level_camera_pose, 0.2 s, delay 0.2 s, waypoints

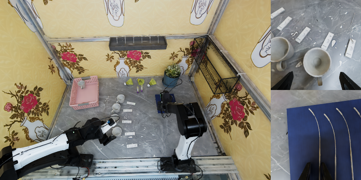R 194 860 539, 6 82 57, 99 1 -10, 19. L -171 788 305, 59 72 36, 52 0 -85, 83. Camera 878, -2 77 63, 100 3 0
R549715385506582557599501490019 L457697326559572536552500415083

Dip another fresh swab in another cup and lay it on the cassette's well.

R549716384505583556600500490005 L459696327559572536552500415084
